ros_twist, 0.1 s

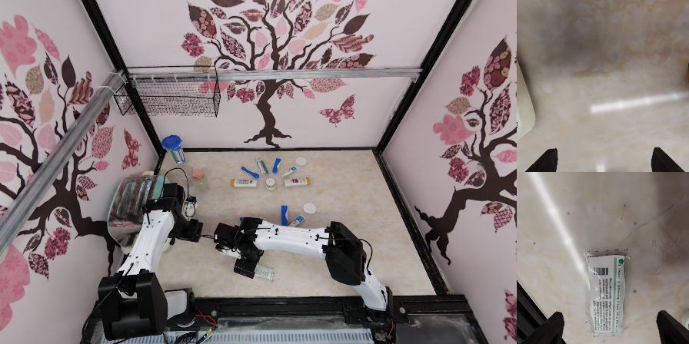R 143 99 59, 1 1 -100, 94 -33 1, 71. L 228 317 108, 14 -2 -99, -17 -99 0, 71. Camera -127 63 881, 64 0 -77, -1 -100 -1

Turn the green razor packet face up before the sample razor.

right_twist: {linear: {x: -0.002, y: -0.005, z: -0.082}, angular: {x: -0.04, y: 0.02, z: 0.05}}
right_gripper: {position: 0.072}
left_twist: {linear: {x: 0.000, y: 0.000, z: 0.000}, angular: {x: 0.00, y: 0.00, z: 0.00}}
left_gripper: {position: 0.072}
